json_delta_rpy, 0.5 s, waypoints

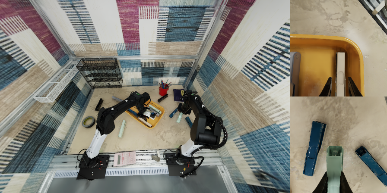R 327 -389 90, 13 -8 -99, -54 -84 0, 19. L 270 -78 101, -34 -35 -87, -80 60 7, 26. Camera -49 -65 794, 63 0 -78, -2 -100 -1

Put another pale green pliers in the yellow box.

{"right": {"position": {"x": 13.0, "y": 122.1, "z": 54.8}, "rotation": {"roll": -0.1, "pitch": -1.0, "yaw": 39.3}, "grip": 0.00}, "left": {"position": {"x": 49.3, "y": 110.4, "z": 29.9}, "rotation": {"roll": 2.7, "pitch": -5.8, "yaw": 37.2}, "grip": 0.27}}
